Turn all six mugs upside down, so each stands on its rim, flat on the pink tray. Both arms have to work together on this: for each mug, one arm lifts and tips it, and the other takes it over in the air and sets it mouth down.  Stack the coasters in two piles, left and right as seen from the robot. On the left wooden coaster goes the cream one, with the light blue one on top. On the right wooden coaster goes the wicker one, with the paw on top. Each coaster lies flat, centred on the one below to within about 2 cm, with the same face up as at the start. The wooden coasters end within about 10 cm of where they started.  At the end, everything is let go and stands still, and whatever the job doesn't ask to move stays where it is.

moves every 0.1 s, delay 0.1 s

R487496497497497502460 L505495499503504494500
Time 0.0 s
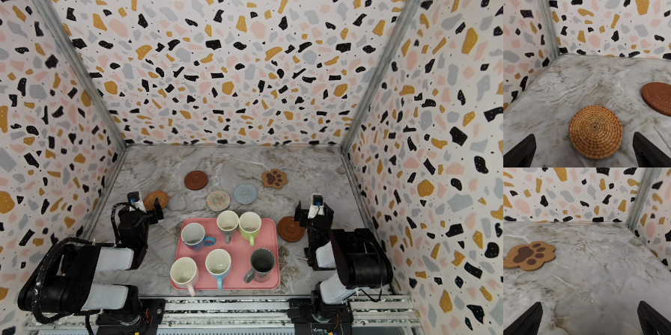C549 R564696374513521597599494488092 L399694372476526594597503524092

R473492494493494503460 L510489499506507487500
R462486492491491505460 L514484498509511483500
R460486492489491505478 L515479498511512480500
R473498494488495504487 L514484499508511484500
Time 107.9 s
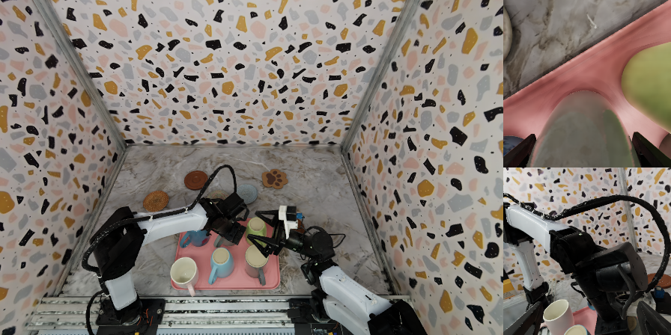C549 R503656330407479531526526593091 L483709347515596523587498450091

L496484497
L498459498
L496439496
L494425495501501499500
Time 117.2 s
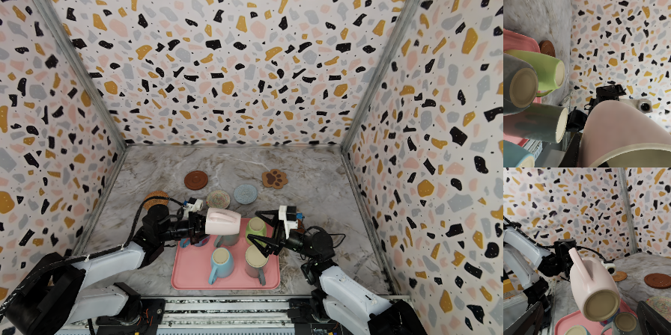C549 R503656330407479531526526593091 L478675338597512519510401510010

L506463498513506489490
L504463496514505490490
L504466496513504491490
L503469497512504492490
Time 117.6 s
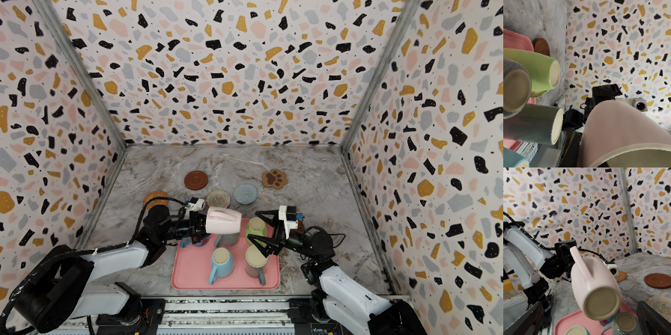C549 R503656330407479531526526593091 L479674338598508517506401510010

L503470498512504493490
L502473499511503494490
L502476500510502495490
L502479501509501495490
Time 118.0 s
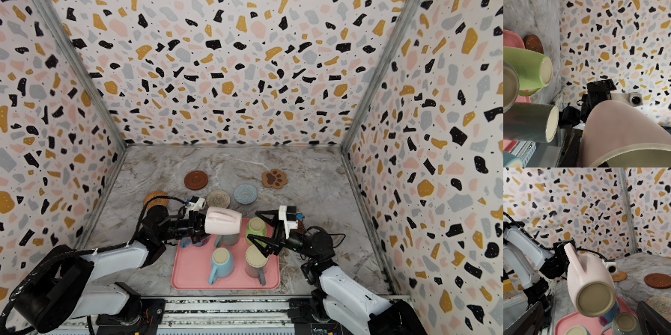C549 R503656330407479531526526593091 L479671337599504514503400506010

L502483502507500496490
L501488502504499498490
L500495502
hold
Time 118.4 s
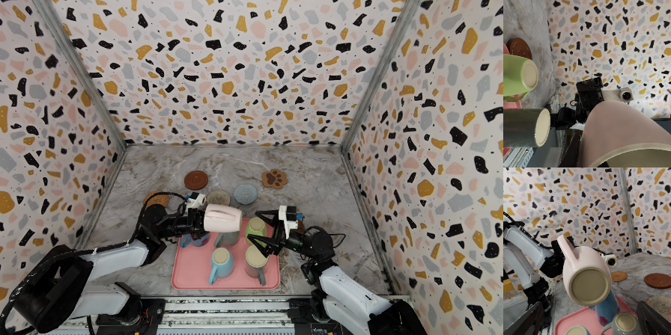C549 R503656330407479531526526593091 L480666337599499513499400499010

L499503502
L500504502
L500505502
L500504502
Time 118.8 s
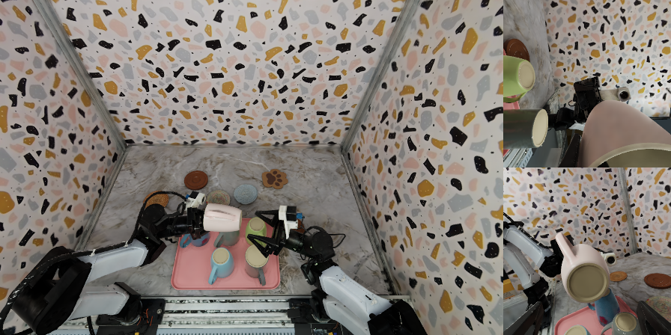C549 R503656330407479531526526593091 L480666337599499514499400498010

L500504501
L500503501
hold
hold
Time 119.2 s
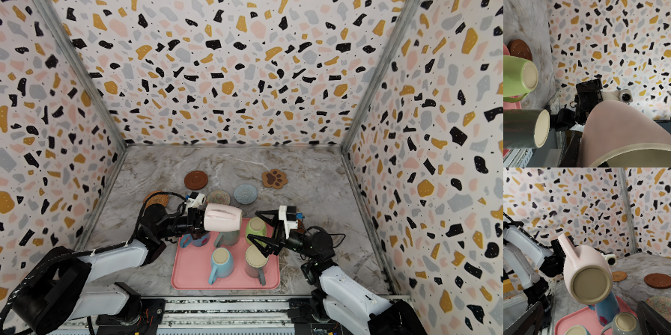C549 R503656330407479531526526593091 L480667338599500515500400500010

hold
hold
R486500504500498501500
R471499507500495502500
R465498509501495502500
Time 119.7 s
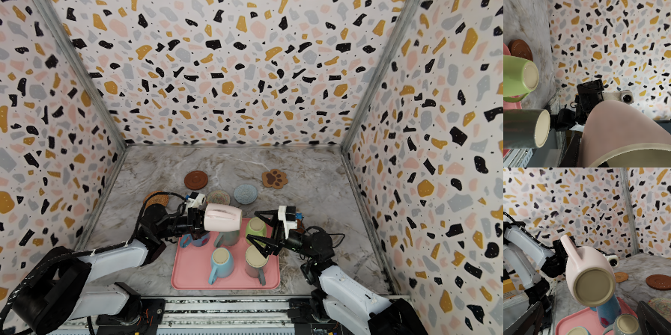C549 R501656330407479529523526594091 L480667338599500515500400500010

R464496512502496503500
R466489511505497505500
R475487508506499505500
R480491508504501504500
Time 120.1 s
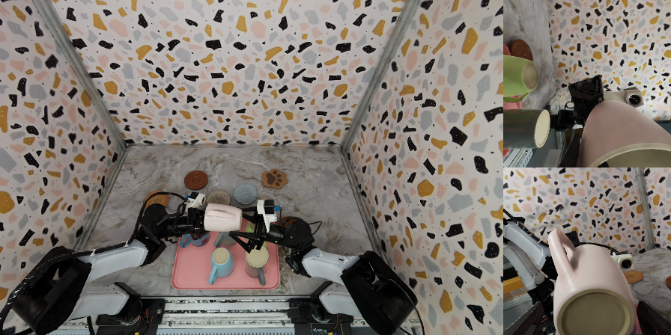C549 R487658334404481521515530594091 L480667338599500515500400500010

R483492506504502504500
R483496507502502503500
R486498507501502502500
R494498505501503501500
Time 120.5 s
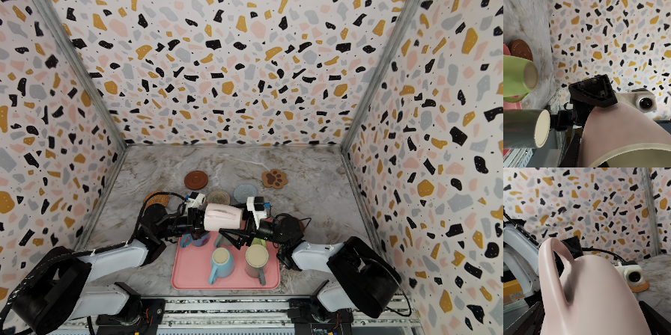C549 R480656335404478520513528595091 L480667338599500515500400500010

R497498504501503501500
R499500504501502500460
R500501503501502500460
R500501502501501500460
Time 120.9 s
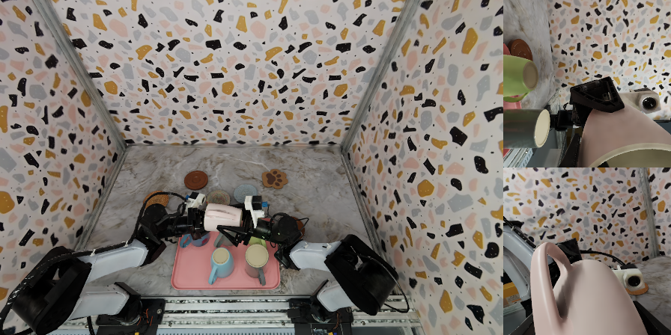C549 R479656336405477521514527595079 L480667338599500514500400500010

R500501502501501500460
R500501502501501500460
R500501502 L500500500500500500522
R500501502 L500500500500500500522
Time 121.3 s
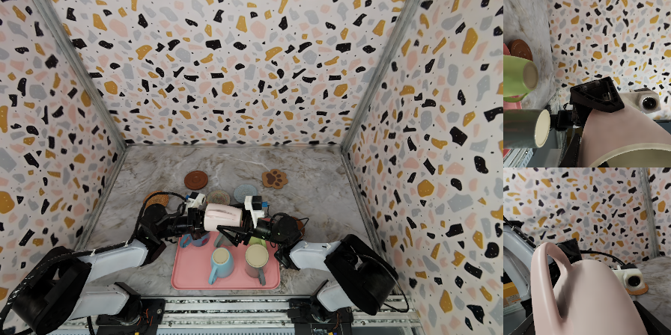C549 R479656336405477521514527595079 L480667338599500515500400500012

L500500500500500500518
R502495500 L500504499
R501495500 L500504499
R501495500 L500504499
R501495499 L485504502
R501496500 L470504504
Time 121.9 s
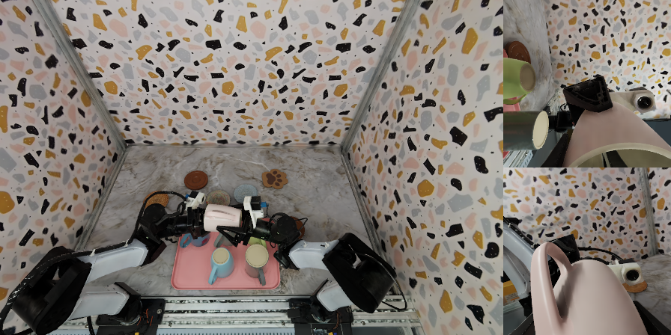C549 R479657336405479521515527595079 L480666338599499515499400498031

R501496500 L458504505
R501498499 L454506508502496505500
L457509510504493508500
L473512504502496508500
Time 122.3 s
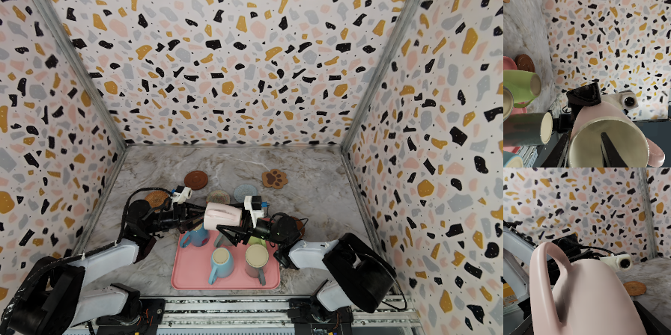C549 R479656336405477522515526595079 L467663343598498520499400492031

R495503496496500494490 L483518507501494510500
R489506493492501489490 L487521513501491513500
R485507491490501484490 L484518520503487516540
R482507492490501481490 L481516524505484518540
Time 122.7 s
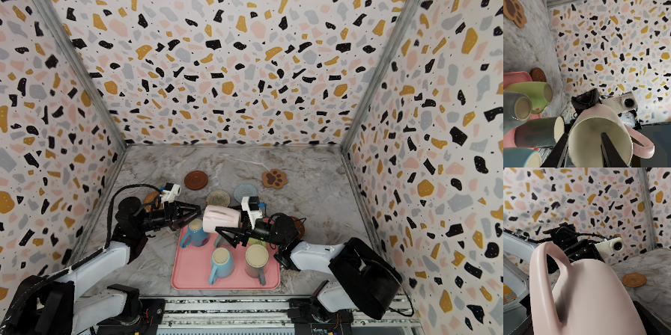C549 R478658335404485522517530594079 L461663345596503527508402483041

R482512495489503478490 L481519525505484521540
R483519495488503474490 L480523524503485523521
R484522493489502472490 L479525524502486525512
R485522493490501471490 L478524523502487526500
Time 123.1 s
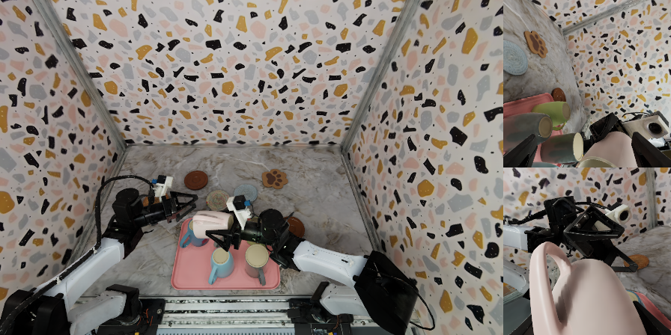C549 R471659332403506523524536590079 L457662353590514542527407473091

R486519491493500472490 L478525521502489527500
R487518490494499472490 L478526519501490528500
R487520489495498471490 L478527519499491529500
R488523489495497470490 L478529518498492529500
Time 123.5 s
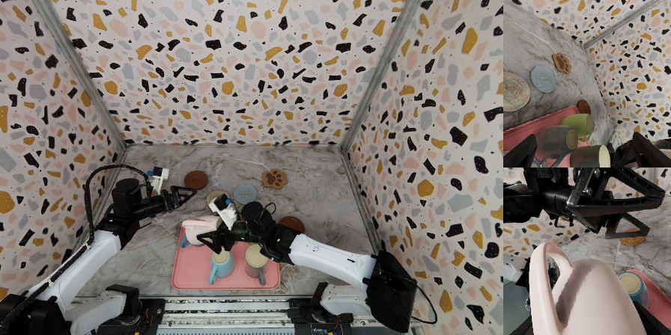C549 R466663329408533523534535587079 L453661360580528553550419468091

R489522489495496470490 L478529517497494530500
R491521488496495470490 L479529515496496530500
R492519488497494471490 L480528514496498531500
R493518486498493471490 L480527512495499531500
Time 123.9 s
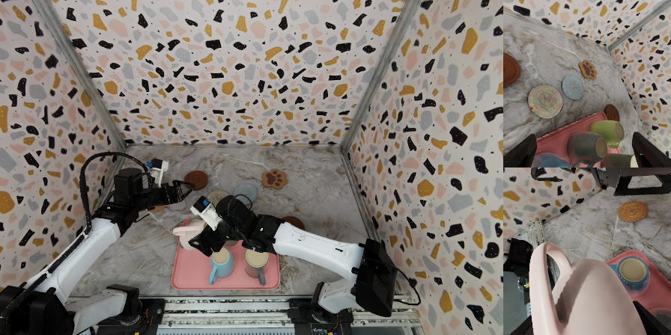C549 R460667327421558518540527587079 L447663367567544560570437468091

R494519486498492471490 L480527510494500531500
R495518485498492471490 L480527509494501531500
R497519485499491471490 L479527509493503531500
R499518485499491470490 L480527508492504530500
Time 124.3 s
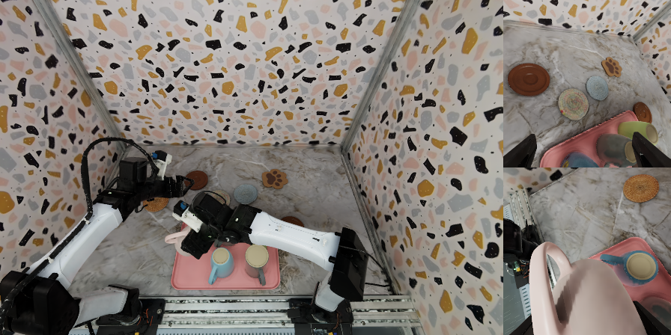C549 R454671325440579513540515590079 L443664374551559562586462465091

R505516487498493477490 L484526502491503523500
R507515488498493478490 L485525499491503521500
R510515487498493479490 L485524498490503520500
R505512488498493480490 L486521501491503520500
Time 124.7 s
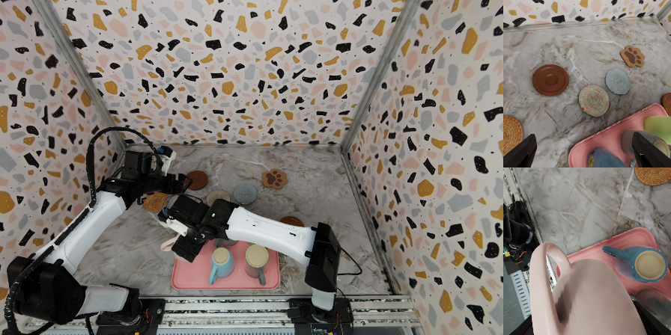C549 R451673323455589511537507593079 L440665377540569560591479463091

R506511489498494484490 L489521499491503515500
R510512488497494484490 L489522496491503514500
R511512488497494484490 L489522496490503514500
R508512489498494483490 L488520498490503515500
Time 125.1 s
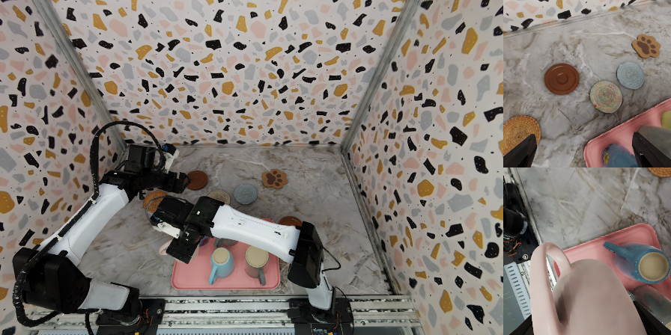C549 R449675322464593510533503594079 L438666379534573559591489461091

R506513488498493482490 L489519499490503516500
R510512488497495484490 L490520496490502513500
R514511489496496487490 L492520493490502509500
R518509491496498490490 L493521491491501506500
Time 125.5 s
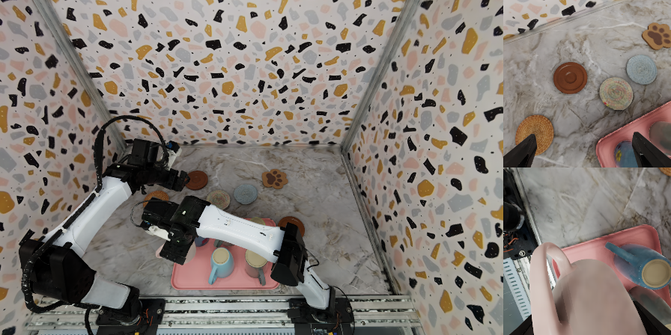C549 R447676320471595509528499596079 L436666381528577558591499458091

R515507492496499492490 L494519491491500504500
R512506493497499493490 L495518492492500504500
R512506493497499493490 L495518492491499503500
R510505494497499494490 L496516493492499503500
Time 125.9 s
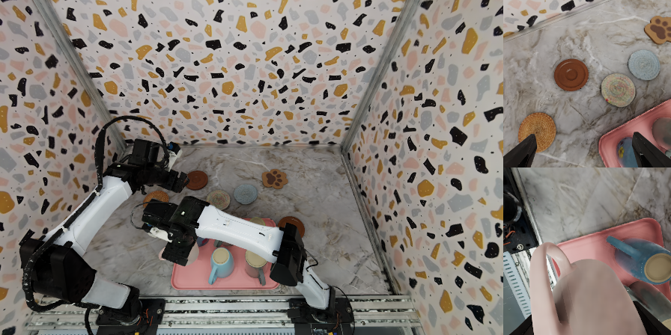C549 R449677320475597508527499596079 L436667380526579556590500457091

R507504495497499496490 L498512495494500502500
R503503497498500498490 L499505497
R501502498
R500501498
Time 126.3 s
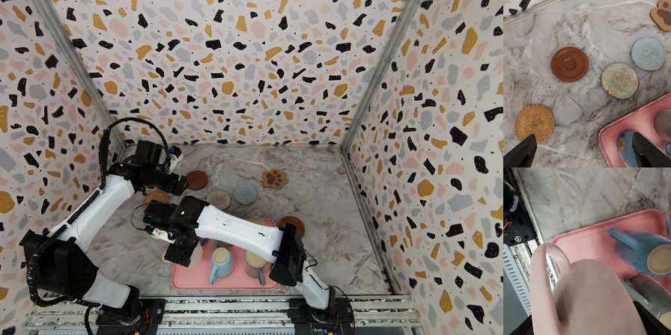C549 R451677319479598507527499596079 L435671379524583550590500457091

R499501498 L501498501
hold
hold
hold
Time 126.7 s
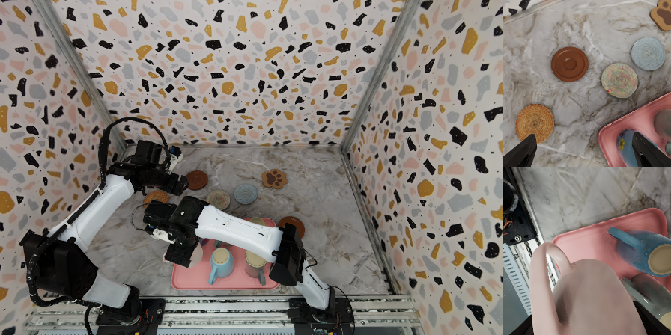C549 R451678319479598507527499596079 L435671379524583550590500457091

hold
hold
R499516500
R498531501500500502490
R498541502
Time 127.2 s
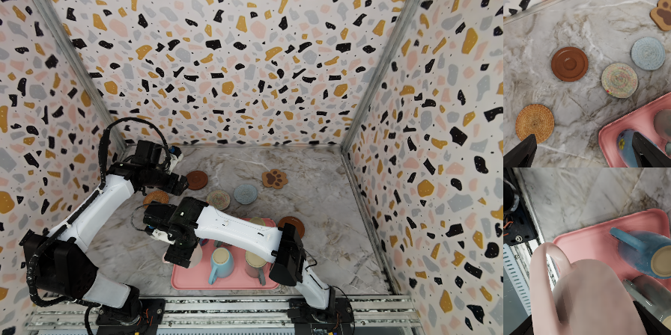C549 R451681318480598506527500596079 L435671379524583550590500457091

R496534502502500506490
R490522504504500512490
R487518505504500514490
R487515505504500513490
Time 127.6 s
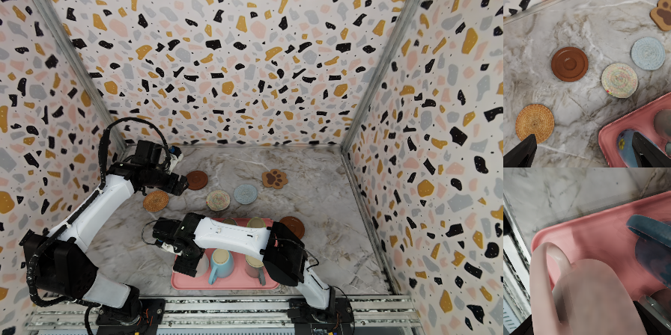C549 R453700318485599504527500596079 L435671379524583550590500457091

R486513506504500512490
R488507505504500510490
R490504505503500509490
R492503504502500507490
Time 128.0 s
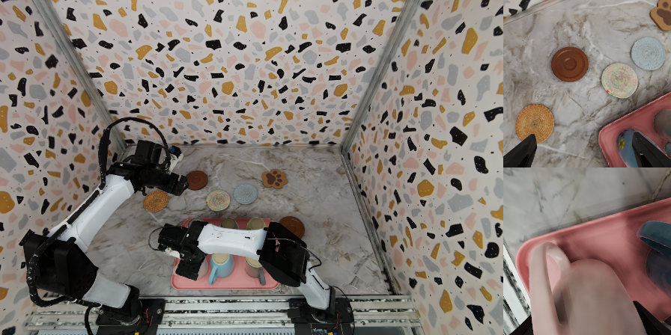C549 R451708318479598506527500596079 L435671379524583550590500457091

R496505503502500504490
R498505502501500503490
R498506502
R498506502501500502514
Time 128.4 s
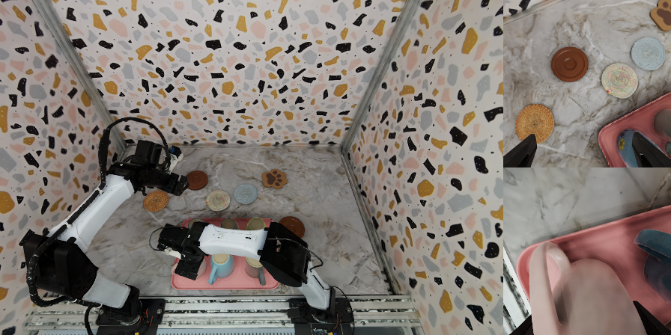C549 R450708319477597507527500596079 L435671379524583550590500457091

R498506502501500502513
R498505502501500502513
R503506501
R505505500
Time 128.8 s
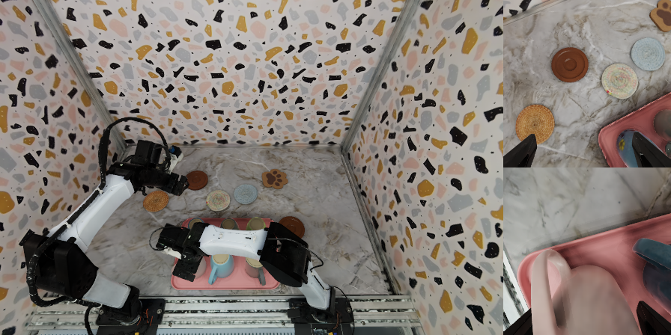C549 R449708319474596508527500596091 L435671379524583551590500457091

R504503500
R503478500
R503456500
R503433500
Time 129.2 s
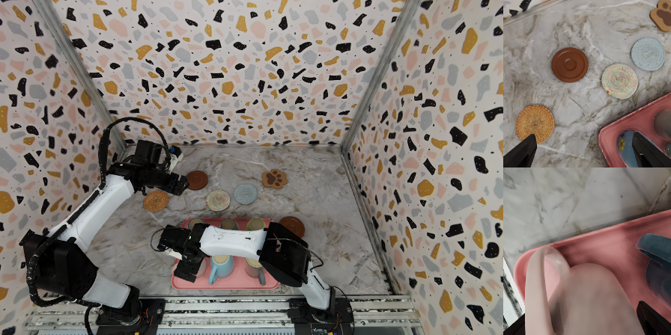C549 R450708319475597507527500596091 L435671379524583551590500457091

R502417500
R508437498
R514463496
R517487495498500495500
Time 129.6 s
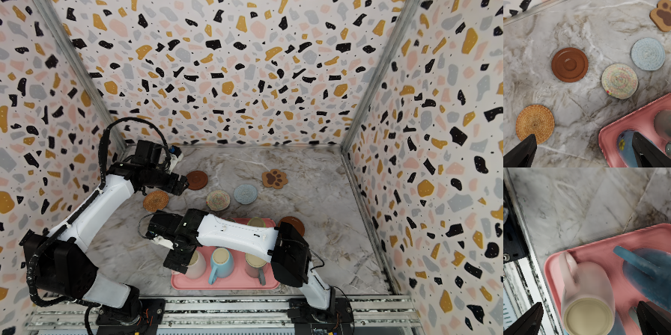C549 R447688320471595509527499596091 L435671379524583551590500457091

R513495496498500495500
R508494497
R504493499
R500493500
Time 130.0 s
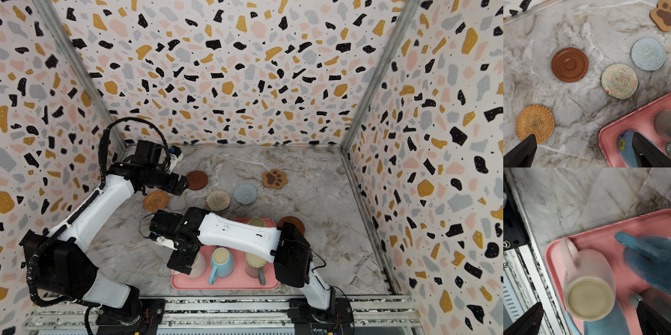C549 R450688319476597507527500596091 L435671379524583551590500457091

R498493501
R498494501
R498495501
R500498501
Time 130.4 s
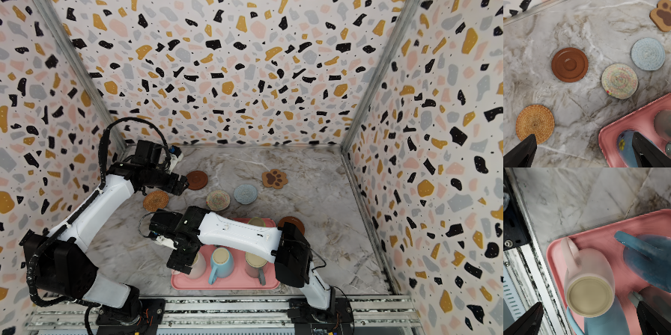C549 R450687319476597507527500596091 L435671379524583551590500457091

R499498501
hold
hold
hold
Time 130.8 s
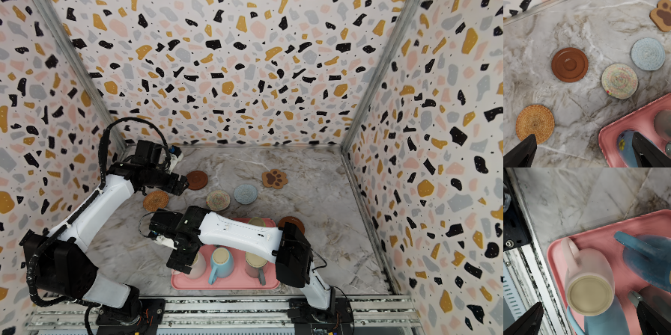C549 R450687318476597507526500596091 L435671379524583551590500457091

hold
R500485502500501501500
R501470503
R502458504500502501500
R509468511497508500460 L507512504494499499464
R517486516494513498460 L515524509488499498464
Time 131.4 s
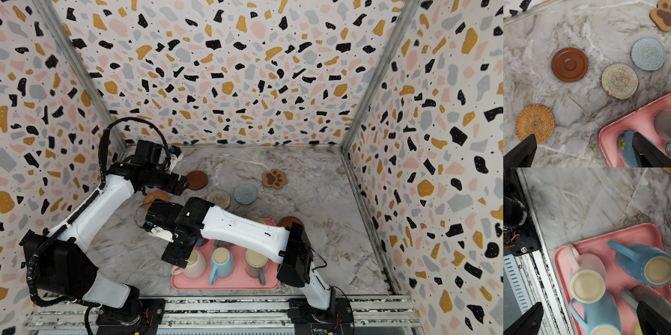C549 R448673320468594509527500596082 L435671379524583551590500457083

R520505517492514495460 L518530510485499497481
R519508520491517497460 L520539506480498497500
R515506519491517500460 L520540503478497497500
R513506516492516502476 L518533502480497498500
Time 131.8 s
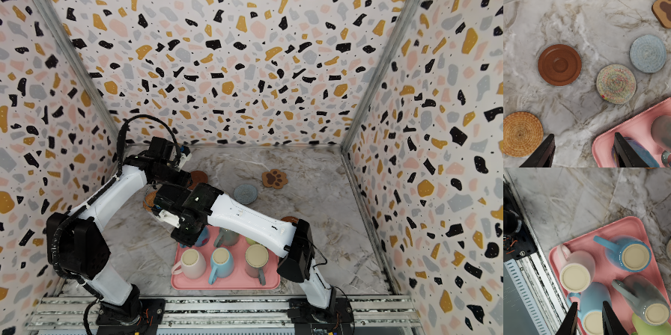C549 R453670327469595509540505592015 L441679385526588541590493457056

R512506518492517503494 L519536501479497498500
R510506520492518505500 L518539498477496499500
R506506519493516505500 L516536497478496499500
R506508521493517505500 L517539496476495500500
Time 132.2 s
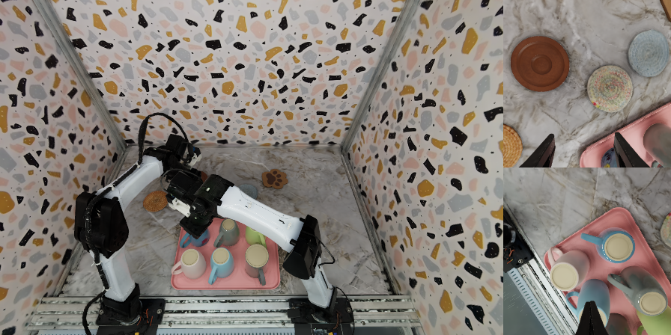C549 R458670333467594508554512583000 L448688390527592527591485460056

R506509522492518506500 L517540495475495501500
R506510520493516506500 L516536494477495501500
R506510521493516506500 L514540490477496502500
R504510521493516507500 L511543486476496503500
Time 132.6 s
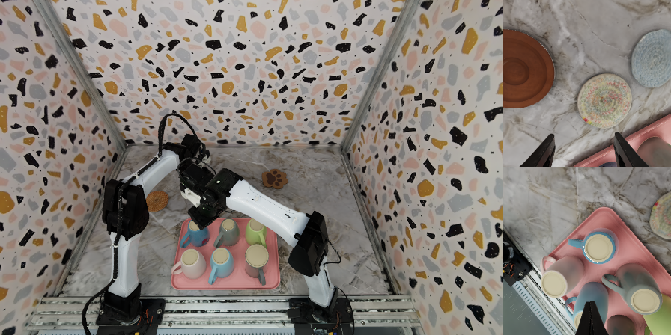C549 R462671340464593508566520573000 L455698394527596513591479465056

R504510521493516507500 L511545488477495503500
R507514525492519508500 L505535485481496503500
R508516530492521509500 L499522480484497503500
R509519533491523510500 L496509480488498502500
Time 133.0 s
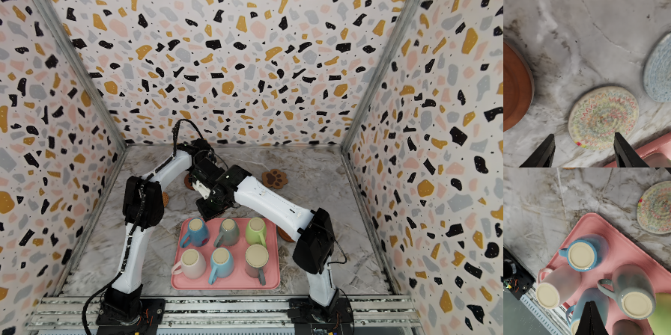C549 R465674348460591509576528559000 L460710396525597500592476470056

R508521536491523511500 L497502484492498501500
R508524536491523512500 L496505484492498502500
R507525536491523512500 L495506484492498502500
R502517524494516510500 L495506485492499502500
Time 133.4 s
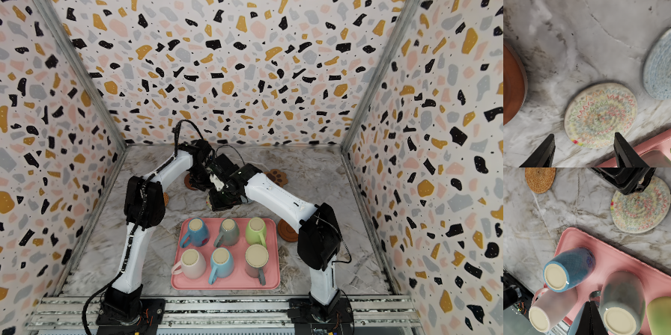C549 R472681359455589511585538537000 L460710395525597498593475472056

R501516524495516510500 L496506488494499501500
R502521526494516511500 L497505491495500501500
R502521521494514509500 L498505495
R506525527494516509500 L499503498
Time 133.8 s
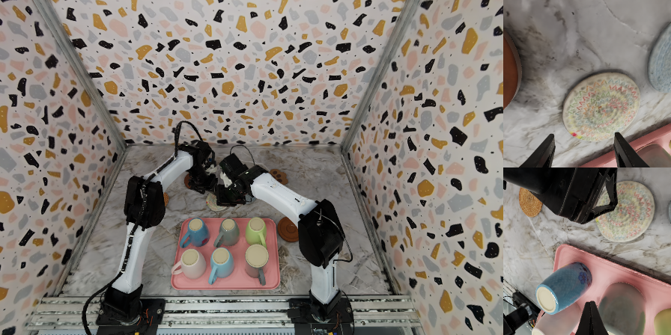C549 R475686366450585515586547520000 L459710391524597493593475474056

R504529529494516509500 L499503500
R503530524494514508500 L500502502
R505537526493515508500 L500502502
R505543527492515508500 L500502502
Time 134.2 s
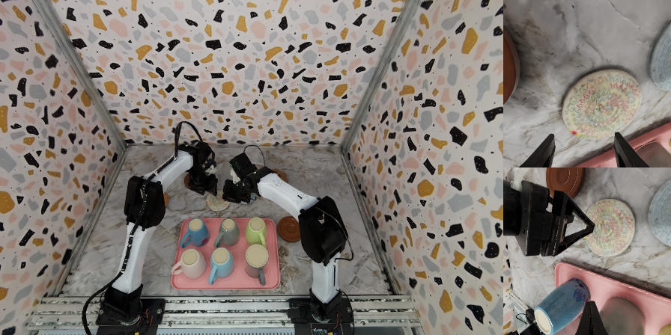C549 R478689374445581520583555506000 L459711391524597492593475474056

R505546526491514508500 L500499502
R504546522492512506500 L500497503
R501541517494510506500 L500497502
R499536512495507505500 L500497502
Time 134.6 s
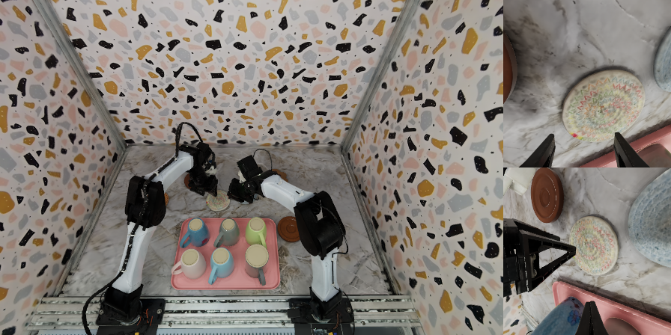C549 R482698381443579524579560491000 L459712391523597491593475474056

R499533509495506504500 L500497502
R500532508495505503500 L500497501
R501531506495504502500 L500497502
R501531504495504501500 L500497501
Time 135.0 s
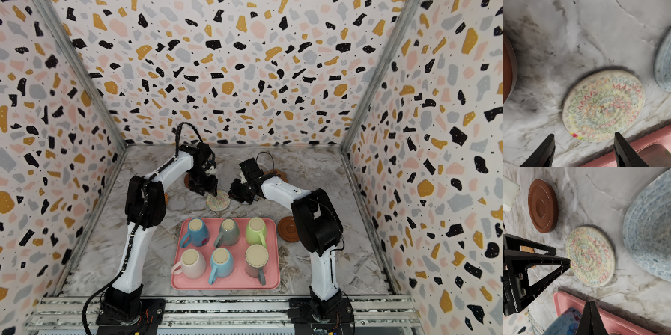C549 R482702384441576526576563486000 L459712391523597491593475474056

R502531503495503501500 L500497501
R502532503495503501500 L500498501
R503532503495503501500 L499498501
R502530501495503500500 L500498501
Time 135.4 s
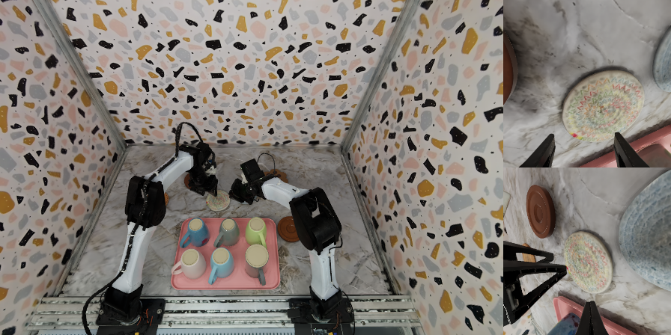C549 R482704386440575527574565484000 L459712391523597492593475474056

R501527499496502500500
R500524498496501499500
R501524498496501499500
R501524497496501499500
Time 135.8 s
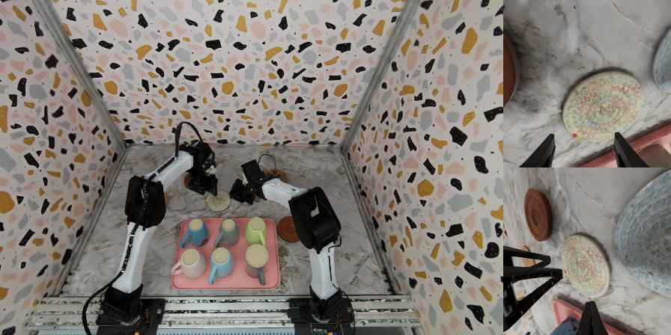C549 R482705386440575527574565483000 L459711391524597492593475474056

R501524497496501499500
R501521497496501499500
R501513498
R499503500
